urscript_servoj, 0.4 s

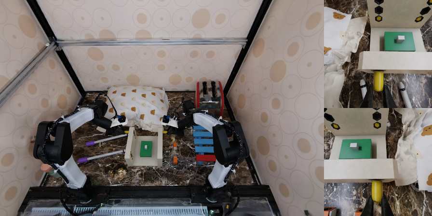R joints 16 99 64 -40 -42 -66, 304 -99 110, 0 70 -71, 100 -2 -2, 14. L joints -5 101 67 -53 44 85, 308 160 114, -1 -70 -71, -100 2 0, 14. Camera -151 -56 866, 64 -1 -76, -1 -100 0
servoj([0.2845, 1.7263, 1.1229, -0.7004, -0.7329, -1.1537]) # right
rq_move(219) # right
servoj([-0.0834, 1.7575, 1.1771, -0.9281, 0.7739, 1.4796]) # left
rq_move(218) # left

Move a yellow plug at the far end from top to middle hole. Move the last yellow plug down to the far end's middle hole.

servoj([0.2579, 1.7394, 1.0669, -0.6571, -0.7367, -1.2016]) # right
rq_move(236) # right
servoj([-0.0627, 1.8059, 1.1420, -0.8853, 0.7726, 1.5205]) # left
rq_move(238) # left
